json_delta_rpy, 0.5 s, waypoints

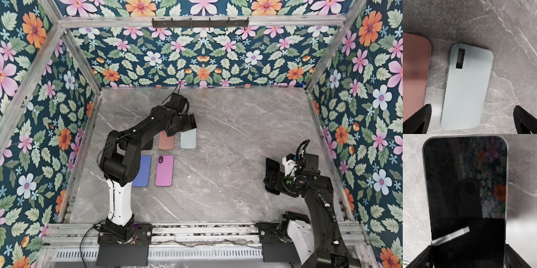R 171 -273 88, 33 34 -88, -20 -89 -41, 72. L 443 89 76, 34 -24 -91, 15 -94 30, 94. Camera -121 10 970, 51 0 -86, -1 -100 -1

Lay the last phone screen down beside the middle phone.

{"right": {"position": {"x": 47.3, "y": 59.6, "z": 32.4}, "rotation": {"roll": 14.1, "pitch": -6.7, "yaw": -3.3}, "grip": 0.58}, "left": {"position": {"x": -3.5, "y": -2.4, "z": 35.6}, "rotation": {"roll": -15.5, "pitch": -4.0, "yaw": 3.0}, "grip": 1.00}}
